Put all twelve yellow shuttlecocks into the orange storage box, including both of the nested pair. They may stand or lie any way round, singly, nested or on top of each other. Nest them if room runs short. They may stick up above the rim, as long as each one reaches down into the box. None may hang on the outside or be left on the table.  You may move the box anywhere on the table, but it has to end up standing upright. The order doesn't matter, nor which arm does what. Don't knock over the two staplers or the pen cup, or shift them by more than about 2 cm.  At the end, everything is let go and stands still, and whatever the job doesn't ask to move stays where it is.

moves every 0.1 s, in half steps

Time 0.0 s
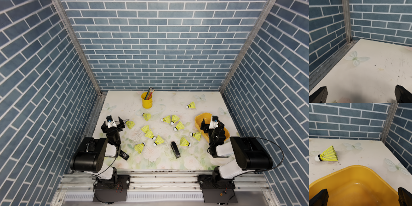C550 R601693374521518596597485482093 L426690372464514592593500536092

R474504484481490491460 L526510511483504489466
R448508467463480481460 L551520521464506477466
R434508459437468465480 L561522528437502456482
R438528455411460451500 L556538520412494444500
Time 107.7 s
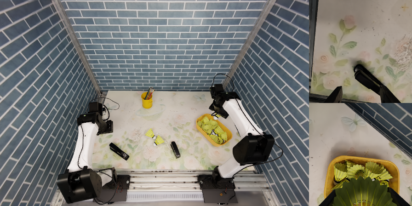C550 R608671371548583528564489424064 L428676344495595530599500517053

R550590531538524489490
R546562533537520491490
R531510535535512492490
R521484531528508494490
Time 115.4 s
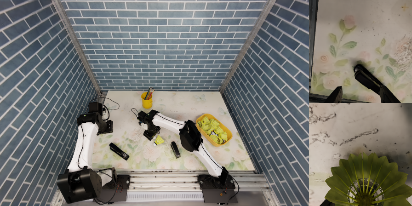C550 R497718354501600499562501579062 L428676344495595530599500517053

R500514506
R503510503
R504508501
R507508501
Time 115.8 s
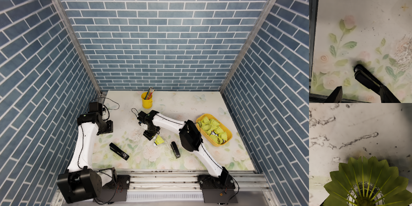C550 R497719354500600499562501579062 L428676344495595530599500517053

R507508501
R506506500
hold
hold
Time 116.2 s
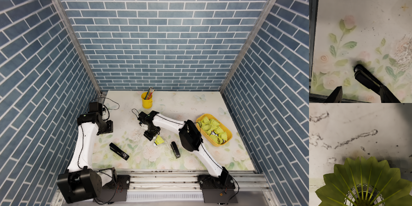C550 R497720354501600499563501578062 L428676344495595530599500517053

R500496503
R500496503
R501496501
R499496501
R500496500
R500496500
R499496501
R499496501
R499494501500500500460
R499492501500500500460
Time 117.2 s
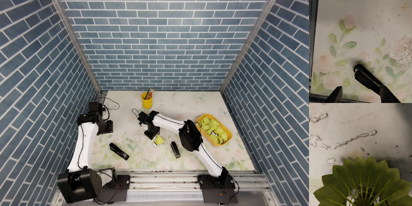C550 R497720354501600499563501578041 L428676344495595530599500517053

R497450503501500501460
R499408501501500501462
R513356501502490507462
R534328496502482510462
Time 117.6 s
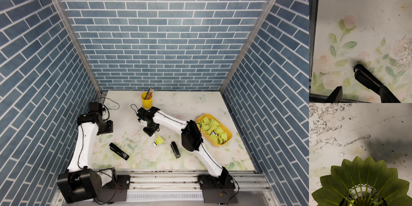C550 R496708356498600501562501578039 L428676344495595530599500517053

R569316491502466513490
R586306491503454517490
R621348489498448517490
R650398485490444510490
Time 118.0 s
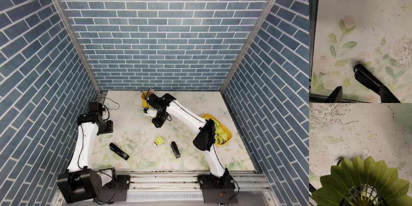C550 R511681358489599503549503587039 L428676344495595530599500517053

R672456482480444506490
R675486485479444508490
R669500485485446516490
R665494483492448526490
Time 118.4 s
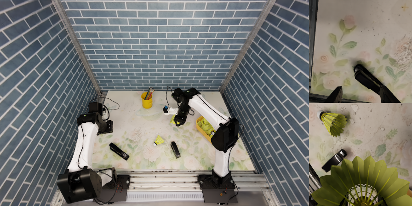C550 R543679359488599490533513593039 L428676344495595530599500517053

R658486488505454532490
R653482496515460536490
R650486499522468535490
R649490501526472533490
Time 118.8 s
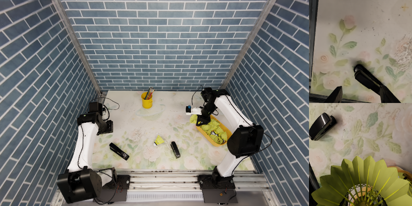C550 R574678359475597494525513596039 L428676344495595530599500517053

R646502501528480529490
R642508502529486525490
R610518503524490518490
R584524505520490514490
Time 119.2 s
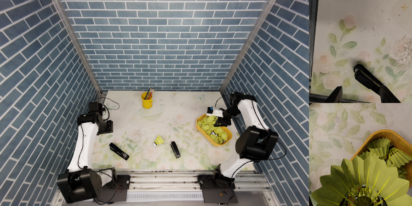C550 R601680359468595505528504596039 L428676344495595530599500517053

R535518503514488511490
R504510504507488510490
R486508503503488508490
R483506500502492510490
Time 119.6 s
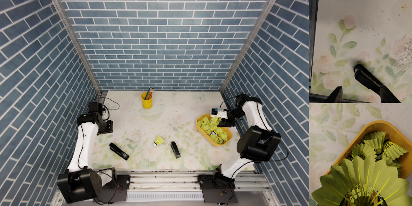C550 R606681360467594509525499597039 L428676344495595530599500517053

R483506500500494508490
R484506499499494510490
R487504499499496507490
R489504497497496506490
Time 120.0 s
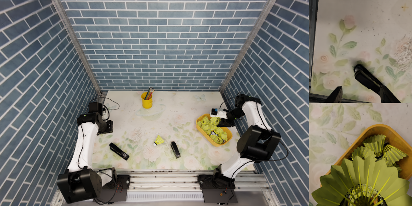C550 R605682360465593510523499597039 L428676344495595530599500517053

R491502497
R493502496
R496500496
R498500496
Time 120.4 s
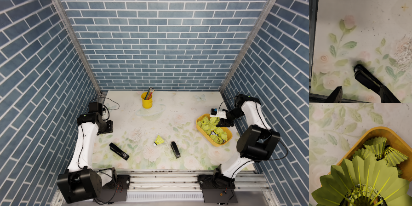C550 R604682360463593509522500598039 L428676344495595530599500517053

hold
hold
hold
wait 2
R497536494502498507490
